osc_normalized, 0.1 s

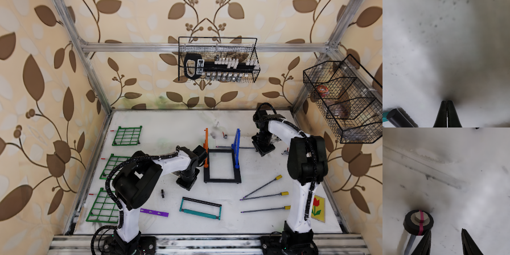R 410 -283 45, 4 -13 -99, -93 -36 2, 36. L 254 80 13, 0 0 -100, 86 -50 0, 1. Camera -130 63 898, 63 0 -77, 0 -100 0

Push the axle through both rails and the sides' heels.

[-0.004, 0.003, -0.011, -0.003, 0.001, 0.004, 0.24, 0.000, 0.000, 0.000, 0.000, 0.000, 0.000, 0.96]
